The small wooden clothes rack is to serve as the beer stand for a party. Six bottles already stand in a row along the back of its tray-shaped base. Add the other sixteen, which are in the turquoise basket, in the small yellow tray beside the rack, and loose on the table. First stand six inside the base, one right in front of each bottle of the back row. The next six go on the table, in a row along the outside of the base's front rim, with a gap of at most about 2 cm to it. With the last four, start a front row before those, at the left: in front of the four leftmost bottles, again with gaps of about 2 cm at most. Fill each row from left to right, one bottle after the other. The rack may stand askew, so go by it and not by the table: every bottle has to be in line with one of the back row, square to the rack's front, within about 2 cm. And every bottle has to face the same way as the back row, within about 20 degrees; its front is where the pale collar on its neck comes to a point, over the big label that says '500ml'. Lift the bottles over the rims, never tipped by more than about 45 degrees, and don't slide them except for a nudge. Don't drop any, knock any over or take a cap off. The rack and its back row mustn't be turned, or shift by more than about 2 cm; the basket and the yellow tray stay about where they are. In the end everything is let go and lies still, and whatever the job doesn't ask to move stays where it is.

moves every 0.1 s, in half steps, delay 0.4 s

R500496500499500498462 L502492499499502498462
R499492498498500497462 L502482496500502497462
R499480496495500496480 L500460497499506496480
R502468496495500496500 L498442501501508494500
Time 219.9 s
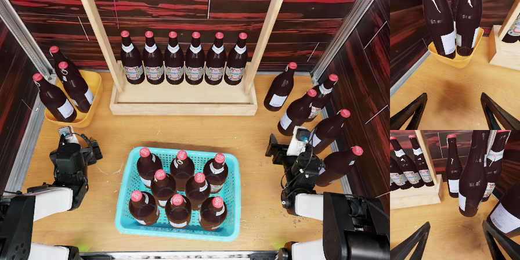C562 R582690348508529595600503491094 L406699345466546582593505536094

R506460498494502495500 L485428513499512496500
R509460498489502496500 L476424525496516495500
R509474498486502495500 L483446520493516498500
R514470495482502496500 L482450523490520497500
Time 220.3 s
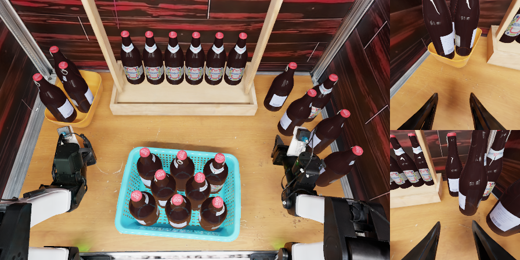C562 R582689347508531595600503491057 L406696344468547582594504534056

R521464495479502495500 L482450526488522497500
R530446493475504496500 L472438536490524497500
R532436493474504499500 L471428541492524499500
R530440490470502500500 L476442538490526500500
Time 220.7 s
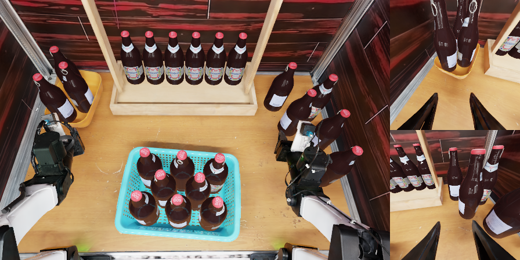C562 R582681347508532594600502491057 L401684348472546584595501531056

R531454485467500502500 L479456535487526500500
R530462483465500503500 L481464531486526498500
R530460483466500505500 L481462531487526500500
R530460483468498504500 L481458531490524500500
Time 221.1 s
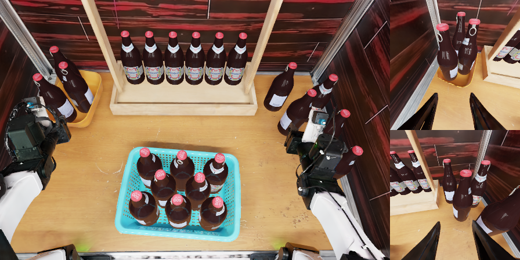C562 R587669347512537592599500487057 L395672354478547586597500524056

R531466485469498505500 L483460530490522500500
R533478483469496505500 L484464529490522500500
R533484483472496506500 L486468528492520499500
R533486483474494505500 L487472527492520499500
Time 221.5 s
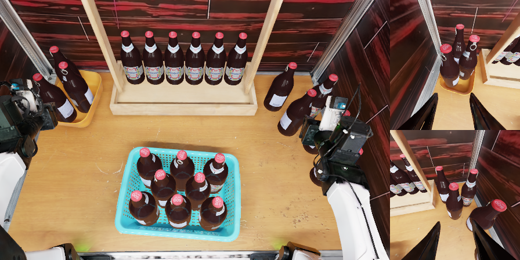C562 R594658347515547587599499484057 L390664360486550585599501515056

R532486486478494504500 L489474526492518499500
R533490491481494504500 L490476527493518500500
R531492492481494504500 L492478526494516499500
R530498497484494505500 L493484525494514499500
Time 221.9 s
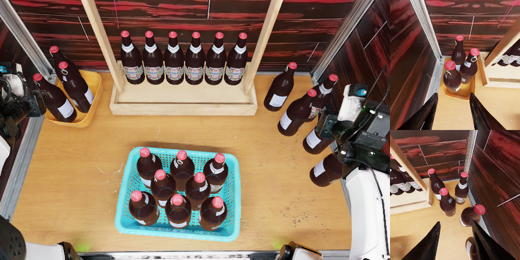C562 R601651346516556582598499482057 L386657365492552585600502508056

R530500500485492503500 L496488525494514499500
R524504502487492502500 L498490524494512499500
R521504505490492503500 L498492521496512498500
R511502504492492503500 L498496514497508500500
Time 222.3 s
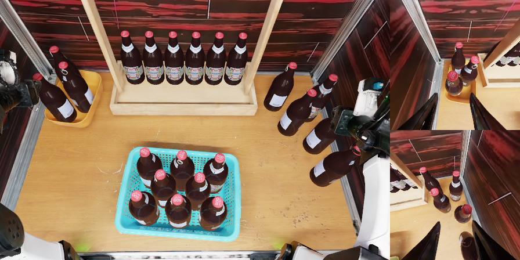C562 R609648345515564575598499481057 L383652371498554584600502501056

R509502506494494502500 L498498511497508500500
R508500507496494501500 L498498511497506500500
R508500507496494501500 L500494513500506500500
R510500507 L500494513
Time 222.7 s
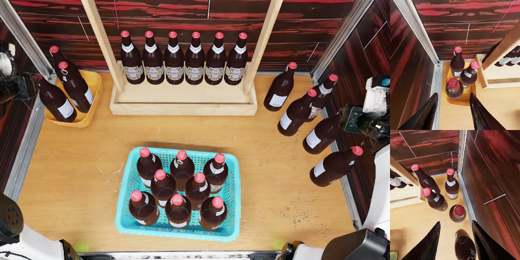C562 R614649346514568572598499482057 L383650375502555583600502496056

R513500508 L500496513500506500500
R510498507497496502500 L500496513500506500500
R510498507 L502496509
R505496506 L501498504
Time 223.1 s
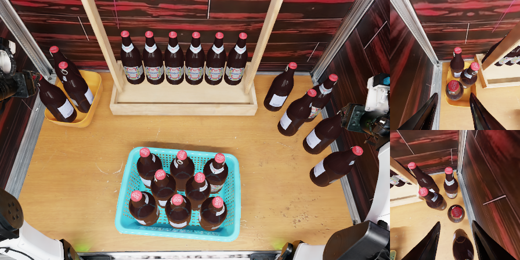C562 R616650347513570570599499483057 L383650376503556583600501495056

L501498504
R498496501 L501496504
R497496502 L501496504
R497494502 L501496504
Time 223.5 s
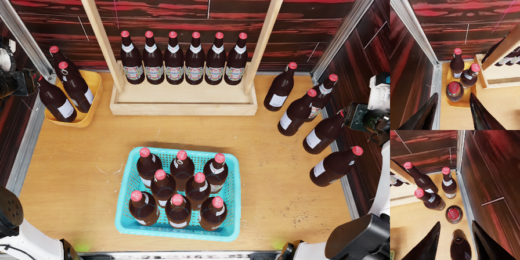C562 R618650347513571569599499483057 L382650377504556583600501494056

R498496501
hold
hold
hold
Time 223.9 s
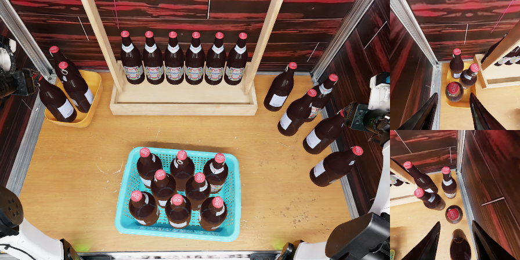C562 R618650347512572569599499484057 L383649377505556583600501493056

hold
hold
hold
L497514502
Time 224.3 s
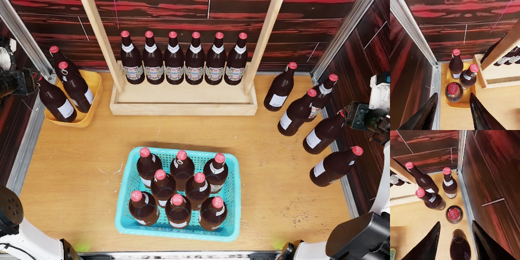C562 R618650348511572569599499485057 L383649378506556583600501492056

L496530505
L497544512
L499556518
L500558527
L503552530
L503542530
L503538528
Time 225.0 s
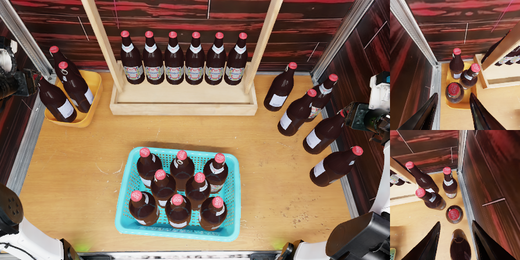C562 R618650348511572569599500485057 L382652378506556583600501492056

L507530522501498502492
L506526515500496500492
L504518509500496500481
L504514505500496500485
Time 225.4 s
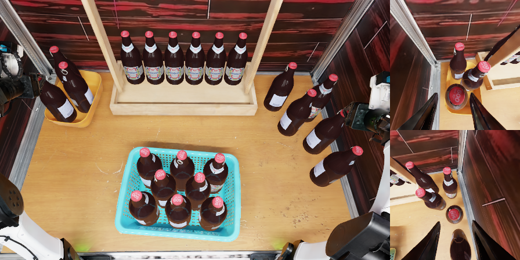C562 R618650348511572569599500485057 L381659382506557582600501492056

L502514503499496498493
L501516502
L501516502
L501514502
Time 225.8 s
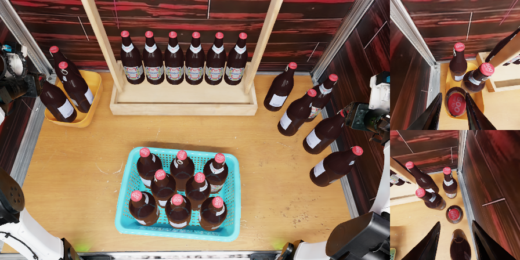C562 R618650348511572569599500485057 L382661384506556583600502491038

L500512500500496500486
L500506500500498500486
L497502500500498500492
L499504498498500501492
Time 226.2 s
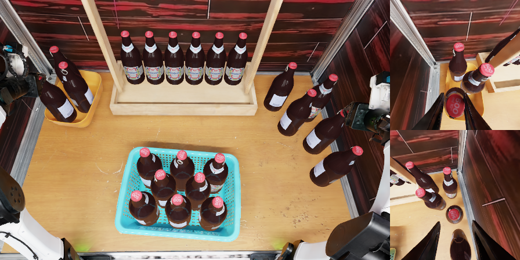C562 R618650348511572569599500485057 L382661385506556583600501491035

L499502498498500501492
hold
L498474504508500504472
L497446512518502507490
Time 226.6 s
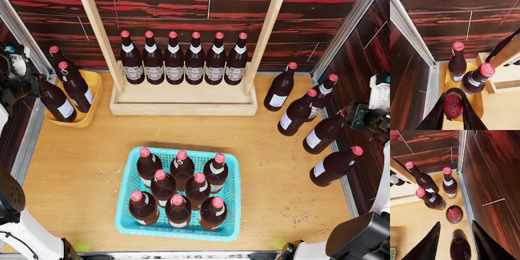C562 R618650348511572569599500485057 L382662385506556583600501492029

L497446512518502507490
L497448512518502507490
L497448512518502507490
L498448514518502507490
L500448513518502507490
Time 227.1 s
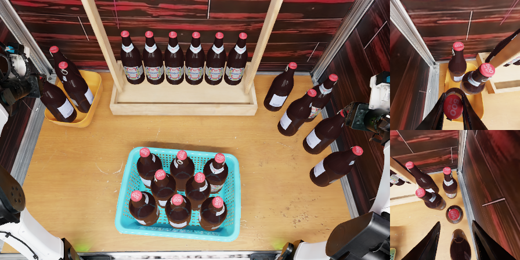C562 R618650348511572569599500485057 L382662385506556583600501492029

L500448513518502507490
L497448512518502507490
L497450512518502507490
L498450511516502508490
L498450511515502507490
L498452511516502505490
L498452511516502505490
L500446507511496504490
L498440501507492502490
L490410497507484502490
L481380491507476502490
L483364487510474503490
L487362485510472503490
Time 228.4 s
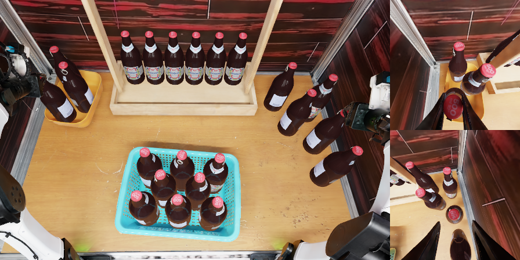C562 R618650348511572569599500485057 L382662385505556583600501493029

L493390478506478501490
L499414471502482499490
L500436473502488499490
L504448475502492499490
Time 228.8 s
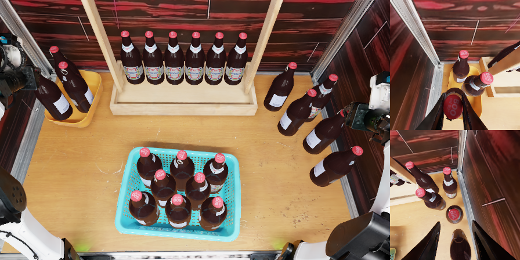C562 R618650348511572569599500485057 L381654386497557582600501503029

L503448478504494499490
L505442484508496501490
L505436486511496502490
L506434488512498503490
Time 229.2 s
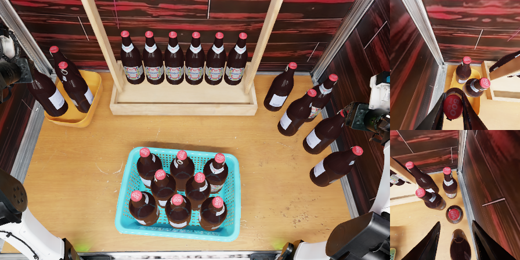C562 R618650348511572569599500485057 L379649385491558581600501510028

L506436491512498503490
L505446494511500502490
L503468498508500501490
L501494502
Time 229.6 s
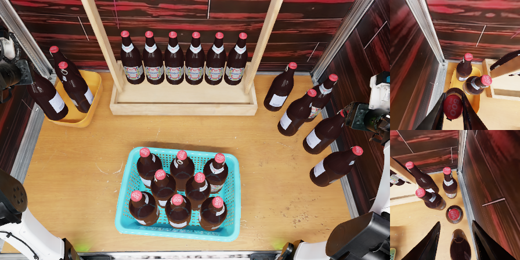C562 R618650348511572569599500485057 L379649383490560579599501512028

L499516506
L498524507
L498524507
L500514500496496498490
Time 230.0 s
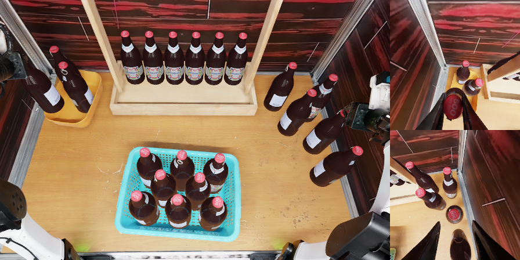C562 R618650348511572569599500485057 L380639382488555583599502513028

L502504496494492499490
L509490478494482499490
L515478459494474499490
L523472433497466500490
L528468410498460501490
L516476424500466500490
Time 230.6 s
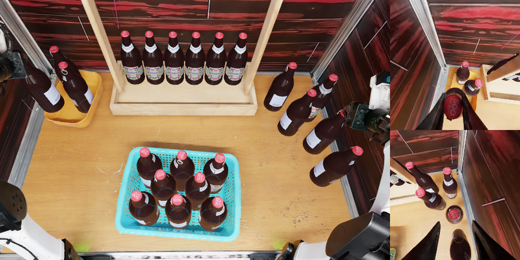C562 R618650348511572569599499485057 L380639382488554583599502513028

L510492426498464501490
L508514430494460502490
L509534418490456503490
L509536411488454504490
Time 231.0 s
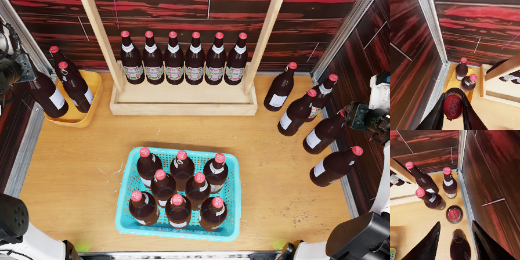C562 R618650348511572569599499485057 L387635374479556580597501525028

L509532411491454504490
L505530412490454507490
L497534415490452510490
L493542416488450511490
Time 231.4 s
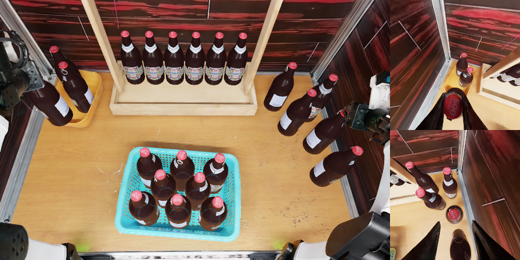C562 R618650348511572569599499485057 L392634365469556577593501537028

L487556422485450513490
L484566427485450516490
L479570438485452516490
L477570445486454518490
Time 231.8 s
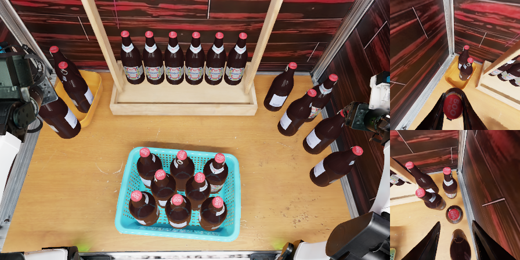C562 R618650348511572569599499485057 L399635355461556573588500547028

L474562455487456517490
L473556460489460518490
L473554467490464517490
L474558472487466517490
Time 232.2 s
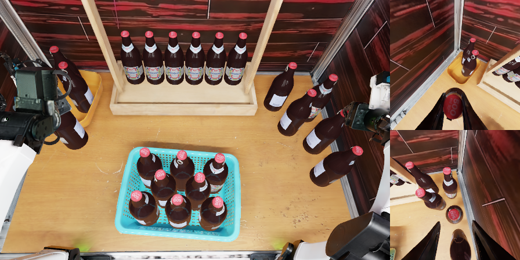C562 R618650348511572569599499485057 L403641349452557566581500559028

L471552474486472518490
L472550479486474518490
L470550480484474519490
L471550481484476519490
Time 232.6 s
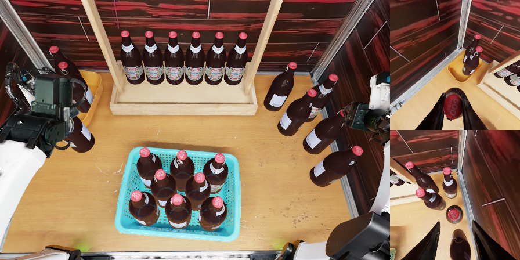C562 R618650348511572569599499485057 L406646346447557562574496567028

L473550483484476519490
L474550485486478518490
L473546483484478519490
L471546481484478519490
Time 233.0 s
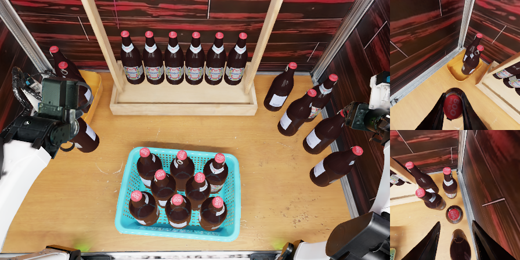C562 R618650348511572569599499485057 L407649346446558561571492570028

L471546481484480519490
L469542481485480521490
L467540479484480522490
L466538478482480523490
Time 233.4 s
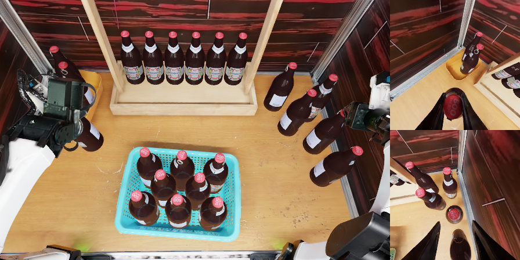C562 R618650348511572569599499485057 L408650347447558561570489571028

L466536478482482523490
L465536479481482524490
L463536477481482524490
L466532478482482523490
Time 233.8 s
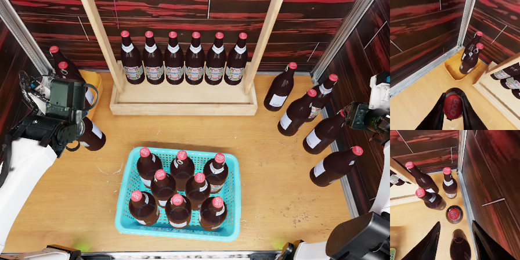C562 R618650348511572569599499485057 L409651348447558561569487571028

L468520477485486521490
L472502479490488517490
L477490482496490515490
L482488489498492511490
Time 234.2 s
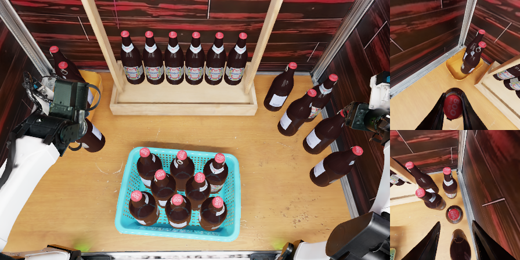C562 R618650348511572569599499485057 L409653348445559560568490573028

L487490492499494508490
L491494494499496506490
L495494496
L499496498
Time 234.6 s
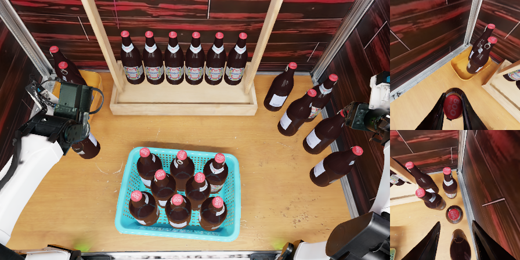C562 R618650348511572569599499485057 L406657346440559554565498576028

hold
hold
L501496502
L501496502
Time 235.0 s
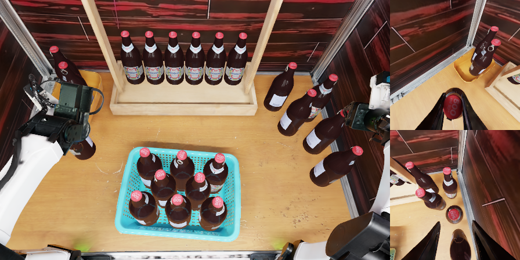C562 R618650348511572569599499485057 L405656345436557552563500577028

L501496502
L502504503
L502512506
L502522506
L502528506
L502530506
L502534503
L502534503
L502532503
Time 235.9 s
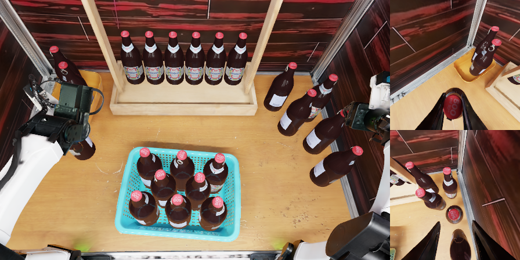C562 R618650348511572569599499485057 L405656345436557552563501577028

L502530503
L502530503
L502530503
L502530503
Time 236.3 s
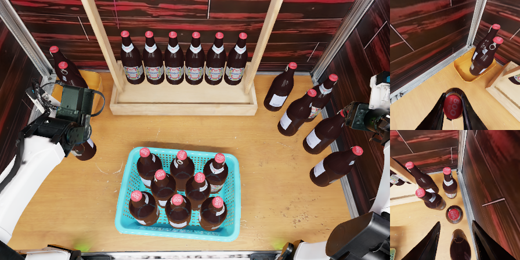C562 R618650348511572569599499485057 L405659345436557552563500577028

L501526502
L502522503
L501520502
L501518502
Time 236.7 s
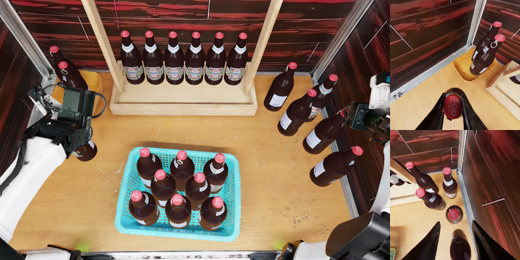C562 R618650348511572569599499485057 L405661345436557552563500577028

L501518502
L501516502
L501512502
L501506502
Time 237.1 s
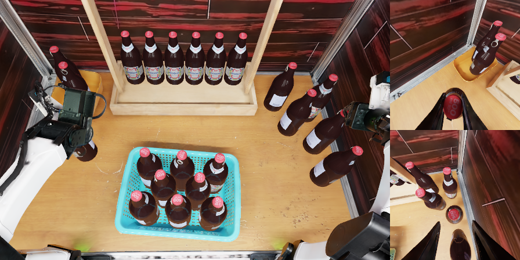C562 R618650348511572569599499485057 L405661345436557552563500577028

L502506499
L502506499
L502506499
L502506499498502501528
